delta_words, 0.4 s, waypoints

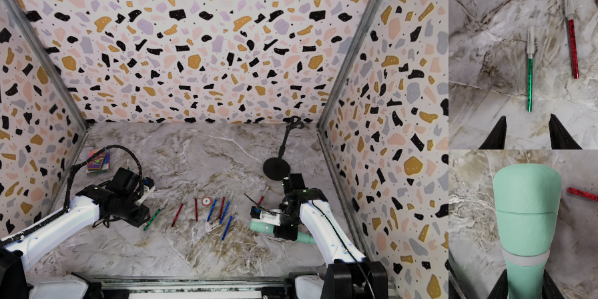R 190 803 327, -16 98 7, 25 -2 97, 32. L -272 795 375, 15 95 28, 88 0 -47, 45. Camera 877, 1 76 64, 100 -1 0

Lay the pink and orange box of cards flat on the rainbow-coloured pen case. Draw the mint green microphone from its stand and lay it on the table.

R right 3 down 32 near 9 tipnear 2 tipright 1 close 3 L left 1 down 1 ccw 1 close 1
